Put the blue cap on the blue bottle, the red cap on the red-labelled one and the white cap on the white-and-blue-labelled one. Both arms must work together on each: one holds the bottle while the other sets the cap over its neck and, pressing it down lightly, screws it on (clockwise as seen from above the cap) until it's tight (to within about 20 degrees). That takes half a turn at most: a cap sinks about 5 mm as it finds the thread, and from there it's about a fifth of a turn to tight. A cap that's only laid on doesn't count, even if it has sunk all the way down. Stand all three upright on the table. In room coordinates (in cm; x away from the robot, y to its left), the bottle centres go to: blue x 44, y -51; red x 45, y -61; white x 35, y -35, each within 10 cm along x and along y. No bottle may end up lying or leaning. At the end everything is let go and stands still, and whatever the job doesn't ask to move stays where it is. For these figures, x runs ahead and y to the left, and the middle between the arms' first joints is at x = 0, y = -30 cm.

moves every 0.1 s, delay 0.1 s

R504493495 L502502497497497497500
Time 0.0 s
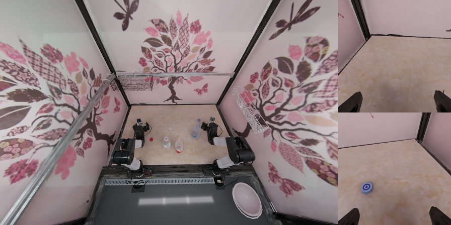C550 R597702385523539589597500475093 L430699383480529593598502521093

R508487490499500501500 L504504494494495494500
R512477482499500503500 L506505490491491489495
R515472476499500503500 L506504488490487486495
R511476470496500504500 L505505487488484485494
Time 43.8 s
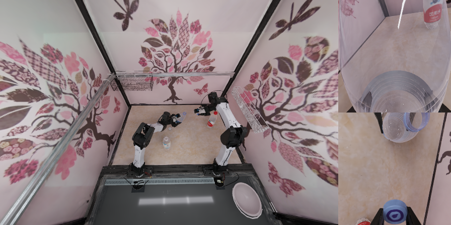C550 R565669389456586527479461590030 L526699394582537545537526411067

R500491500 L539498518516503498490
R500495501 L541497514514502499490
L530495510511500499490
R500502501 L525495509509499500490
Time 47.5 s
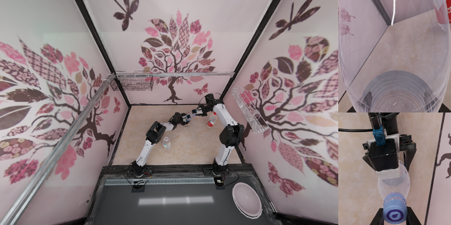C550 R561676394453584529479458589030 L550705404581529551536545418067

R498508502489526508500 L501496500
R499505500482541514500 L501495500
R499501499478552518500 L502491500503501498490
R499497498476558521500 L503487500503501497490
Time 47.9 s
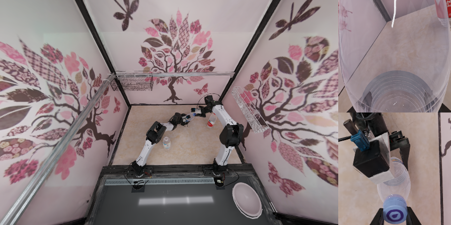C550 R561680395453583530506469595030 L549708404580532551535544417067

R499497499475562522500 L503487500503501497490
R498497500474564523500 L502488500502501497490
R498498501473565523500 L502489501502500497490
R498498502473566523500 L502490501501500497490
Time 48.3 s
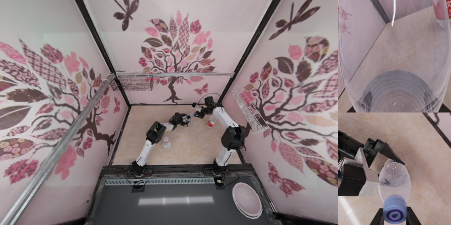C550 R561679394455582536561499579030 L550707404581531550534545418067

R499499502473567523500 L501491501
R499500501473567523500 L502492500
R500501501471571525500 L502492501
R501501501471572526500 L502493501
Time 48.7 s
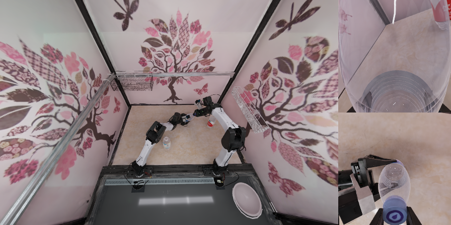C550 R560679394461583540591528530031 L549707404582530549534544417067

R502501500470572526500 L502493501503498499490
R502501499470573526500 L502493501503499499490
R501502499469572527500 L501494501
R499505498469571527500 L499497501
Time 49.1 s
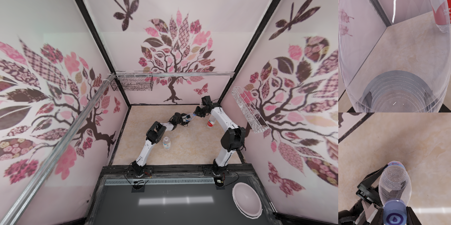C550 R560677395468585541581547464031 L550705404582528550535544417067

R498505498469572528500 L499498501
R497505497469570528500
R496504497469571528500
R495504498477553521500
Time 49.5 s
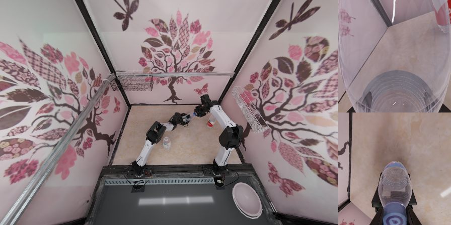C550 R561678395473589536530544415031 L550705404582528551536544418067

R495503498485535514500
R496498497492520508500
R497494497495512506500
R497490497496509505500
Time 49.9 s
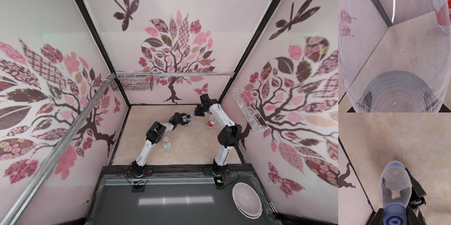C550 R561677394474591533497533406030 L550705404582527551536545418067

R498489496497508504500 L500502499
R498492497497507503500 L499506499
R498496498498505502500 L499510499
R498498498498504502500 L499511499498500502490
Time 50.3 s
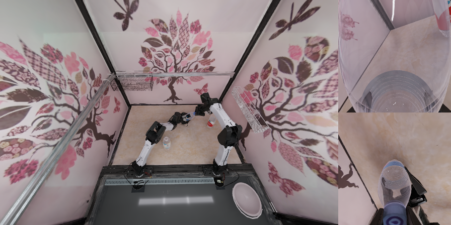C550 R561675394473590533493532406030 L550702405582525551536546419067

R498499499498504502500 L498512499497500503490
R498499499498504502500 L498512499497500503490
R498499499498503502500 L498511499498500503490
R498499499499503501500 L498511499498500503490
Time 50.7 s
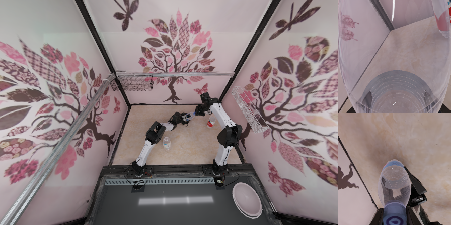C550 R561675394473591533491531405030 L551702404582525551536546419067

R499499499 L498511500498500502490
R498498499 L498510500498500502490
R498498500 L498510500498499502490
R499498500 L498510500
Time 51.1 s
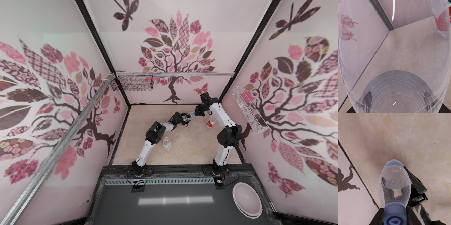C550 R561675394473591532488530405030 L551702404582525550536545418067

R499498500 L498509500
R499498500 L498509500
R499498500 L498509500
R499498500 L498509500
R499498500 L499509500
R499498500 L499508500
L499508500
L498508500
L498508500
L499508500
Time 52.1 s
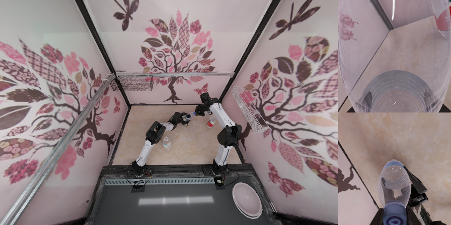C550 R561675394474591532488530405030 L551702404582526551536545419067

L499508500
L499507500
L499507500
L499507500
L499507500
L499507500
L499507499
L499506499
L499506500
L499506500
L499506500
L499506499
L499506499
L499505499
L499505499
L499504500
L499504499
L499504499
L499504499
R500498499500499501517 L499504499
R500497499500499501517 L500504499
